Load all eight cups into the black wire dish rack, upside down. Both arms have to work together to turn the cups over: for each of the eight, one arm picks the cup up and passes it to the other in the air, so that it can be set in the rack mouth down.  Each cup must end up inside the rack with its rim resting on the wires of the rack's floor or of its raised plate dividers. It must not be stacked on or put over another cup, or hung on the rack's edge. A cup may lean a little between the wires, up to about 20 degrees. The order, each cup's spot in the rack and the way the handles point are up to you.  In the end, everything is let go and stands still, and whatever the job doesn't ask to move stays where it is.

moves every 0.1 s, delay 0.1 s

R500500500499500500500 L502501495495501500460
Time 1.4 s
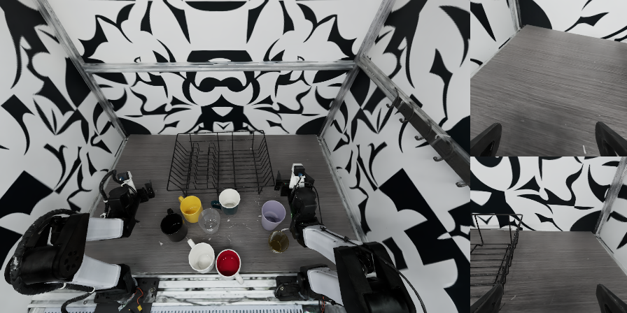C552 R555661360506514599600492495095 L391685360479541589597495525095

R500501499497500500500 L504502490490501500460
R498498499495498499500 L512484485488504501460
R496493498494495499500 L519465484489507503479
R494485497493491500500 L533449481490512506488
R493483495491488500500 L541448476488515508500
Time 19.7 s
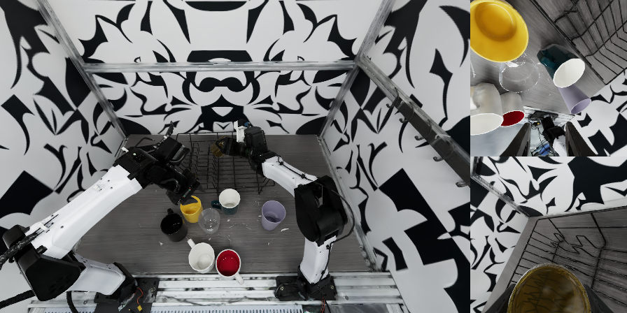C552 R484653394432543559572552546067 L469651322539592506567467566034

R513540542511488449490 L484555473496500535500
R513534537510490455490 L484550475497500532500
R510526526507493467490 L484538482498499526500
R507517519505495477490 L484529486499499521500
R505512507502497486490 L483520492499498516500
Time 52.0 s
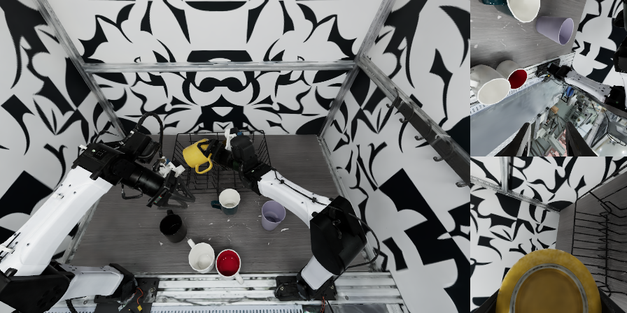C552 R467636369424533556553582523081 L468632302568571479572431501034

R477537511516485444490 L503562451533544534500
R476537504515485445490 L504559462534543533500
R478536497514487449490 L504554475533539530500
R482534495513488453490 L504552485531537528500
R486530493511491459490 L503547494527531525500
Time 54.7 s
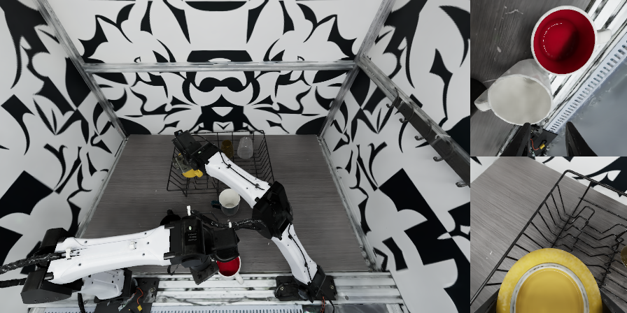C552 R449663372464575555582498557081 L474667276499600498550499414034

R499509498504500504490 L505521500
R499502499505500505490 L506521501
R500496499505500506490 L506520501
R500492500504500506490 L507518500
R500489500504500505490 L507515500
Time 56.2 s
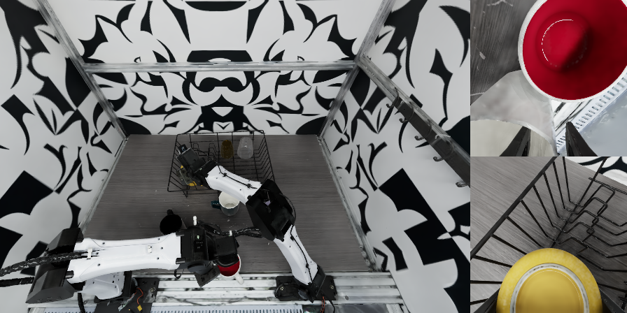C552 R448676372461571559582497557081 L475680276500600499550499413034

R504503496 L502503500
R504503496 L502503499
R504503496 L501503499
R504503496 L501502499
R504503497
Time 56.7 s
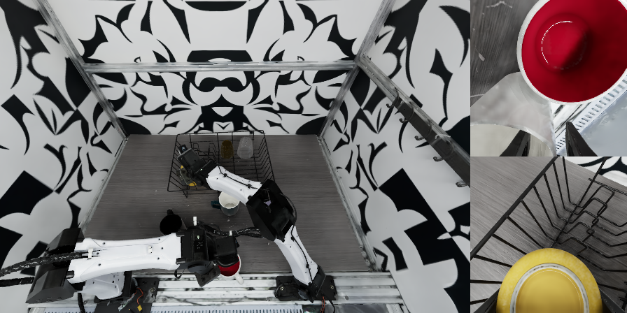C552 R448676372461570559582498557081 L475680276500600499550499414034

R504503497
R503503496
R502503496
R502503496
R502503497
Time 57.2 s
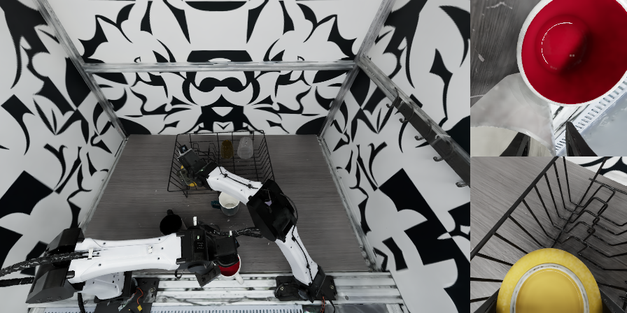C552 R448676371460570559582498558081 L475680277501600499551499414034

R502503497
R502503498
R502503498
R502502498
R501502499
R501502499
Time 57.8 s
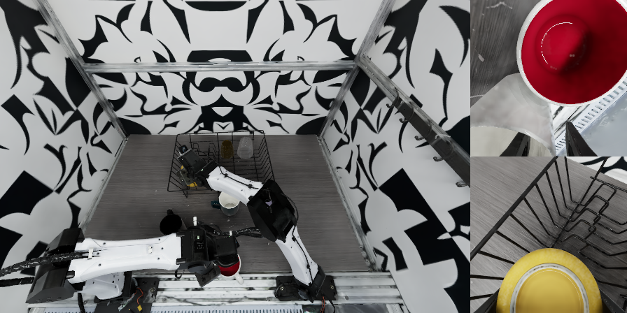C552 R448676371460571558582499558081 L475680277501600499551499414034

R501502500
R501502500
R501502500
R501502500
R501502500
R501502500
R501502500
R501502500500501499514 L500500500500500500466
R501502499500501499514 L500500500500500500466
R501502500500501499513 L500500500500500500486
R498497504 L500499501501500500495
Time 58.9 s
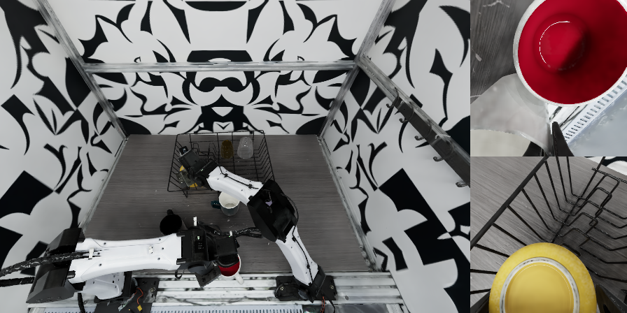C552 R450678369462574556582499558094 L476680276501600498551498414006

R496495506503500502500 L500499501501500500495
R496495505504500502500 L500499501501500500495
R498491504503500501500 L498493504502501498495
R500488502501500500500 L496486507503502496495
R500477501 L492473515507504488495
R498466501500500501500 L489459524510505480495
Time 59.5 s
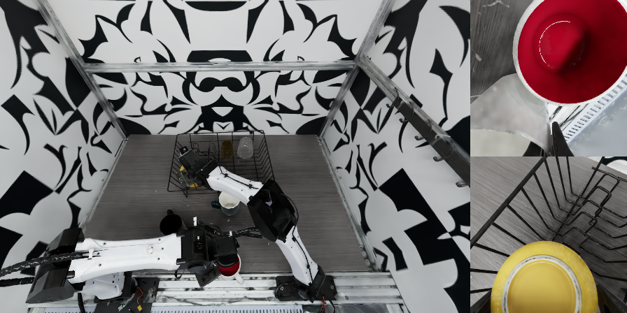C552 R449676370461573556582499558094 L475680276502600498549497413006

R500457496497500509500 L487449535514506469495
R505455490492500516500 L490446543517507462495
R521458476482501525500 L495446548520508457495
R535457469476502533500 L504443550522510453495
R550455462469504541500 L516434555525511448495
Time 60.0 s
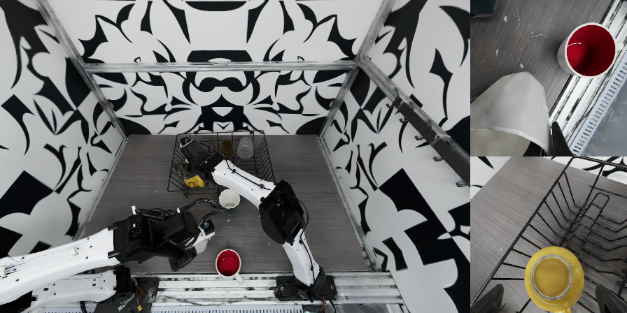C552 R457660364446570547581527552094 L463663292544588514547490413006

R552448459466504548500 L524424559529511444495
R554443454463504553500 L533415562533510442495
R554439452462503556500 L537407562537510442495
R554440452463502555500 L541404557539510444495
R554442453465501553500 L541400553541510446495
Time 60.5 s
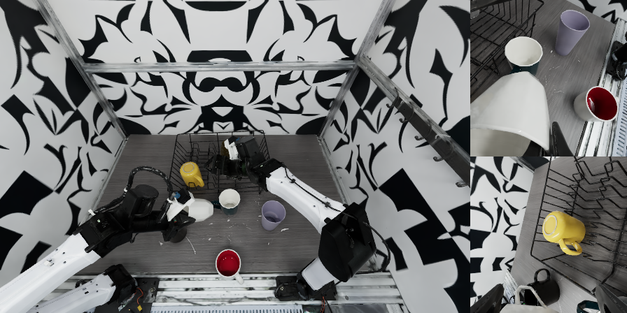C552 R484643350419547534555582518094 L467652313578555530546483413006

R548450458470500547500 L541406545538509452495
R544456461474499541500 L538412541535508455495
R530468471482498530500 L531423534531506462495
R522479478488497521500 L525432526527505469495
R509487486494496512500 L516436515526505475495
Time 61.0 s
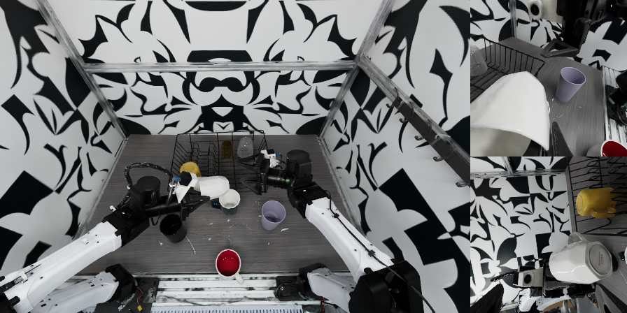C552 R502630339407515532511598487094 L479646326591525534539480410006

R503494492497496507500 L508437506525504480495
R500496495499497504500 L503438499524504483495
R500499496501497502500 L502442498523504485495
R500501496 L501448498521503487495
R500502497 L500451498520503488495
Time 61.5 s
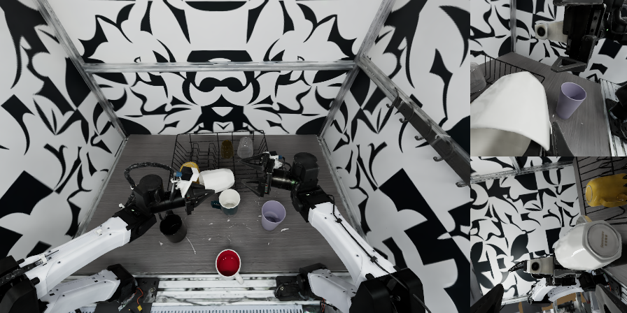C552 R503628337405511530506598484094 L481642328593516534536482409006

R501502498 L500454498519502489495
L499458499517501490495
L499463500515501492495
L499470501513500493495
L500478502510499495495
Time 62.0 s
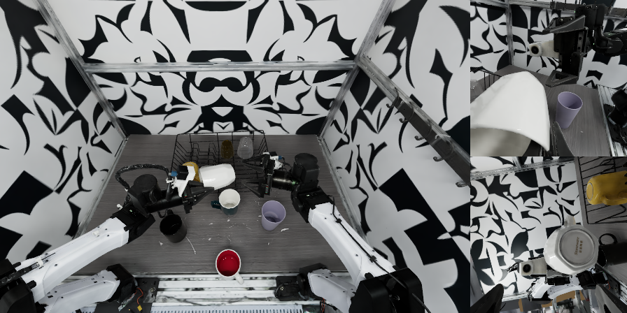C552 R503628337405510528506599484094 L481634328594507532533488406006

L501483502507499496495
L501488502505499498495
L501492502503499499495
L500496502
hold
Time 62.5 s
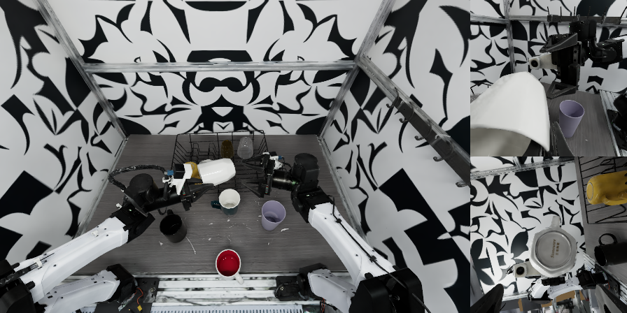C552 R503628337405510528506599485094 L481630328595501532532494406006

L500502501
L500503500
L500503501
L500502501
L500502501
L500502501
L499502501
L500502500
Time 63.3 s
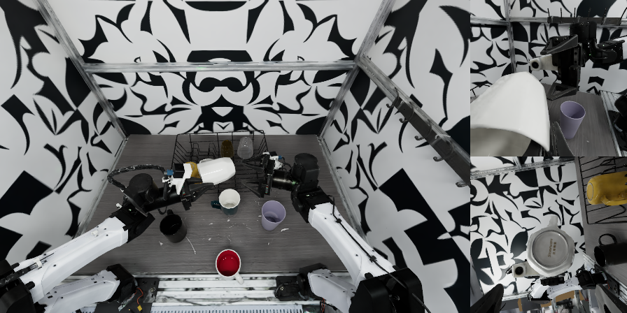C552 R503628337405510528506599485094 L481630328594501533533494406006

hold
hold
hold
hold
hold
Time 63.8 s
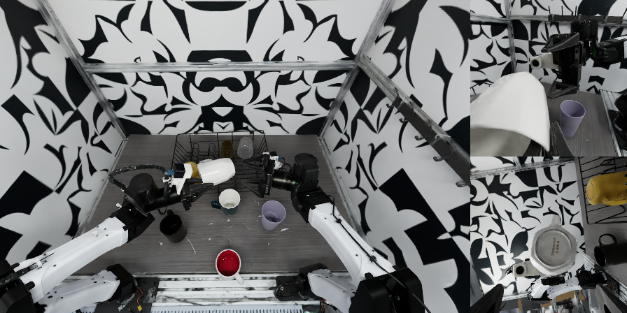C552 R503628337405510528506599485094 L481630328594502533533493406006

hold
R494502499498499500500
R489503498498498500500
R484504498497497501500
R481505499497497501500
R480504500498498501500
R481501501
R481500503
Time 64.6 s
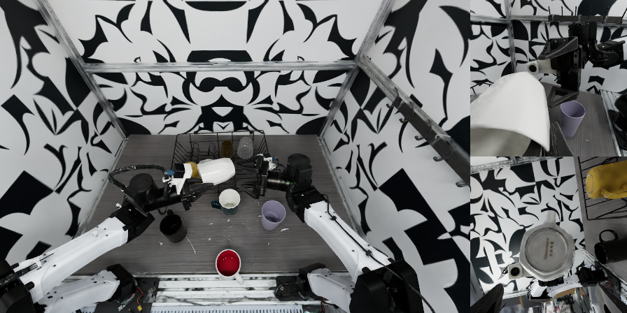C552 R498630336404511524506598483094 L481630328594502533533493406006

R482499504
R482499507
R482497509
R487495509
R488491510
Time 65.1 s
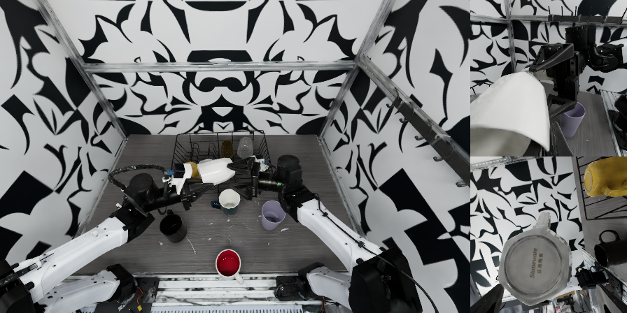C552 R492634337404512524508598480094 L481630328594502534534493406006

R489488510503501502500
R487488510502500502500
R490489508
R491490508
R491491508
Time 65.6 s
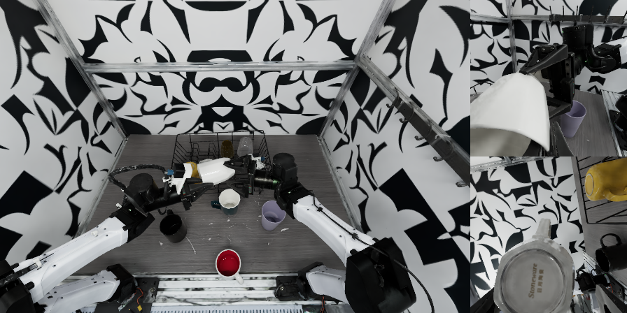C552 R490633339404512525507598481094 L481630329594502534534493406006

R489491510
R489491509
R491491507
R493491504
R494491503
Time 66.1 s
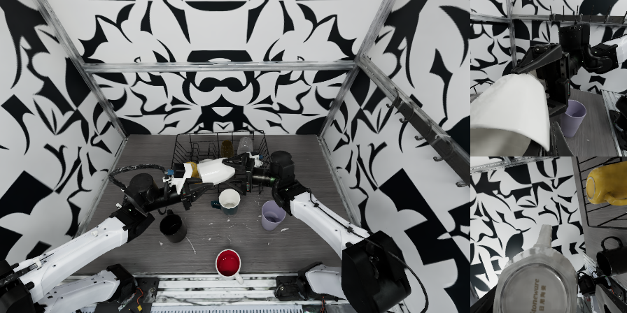C552 R489634341404512525507598481094 L481630329594502534534493406006

R494491503
R494491503
R495491502
R497493501
R499496501
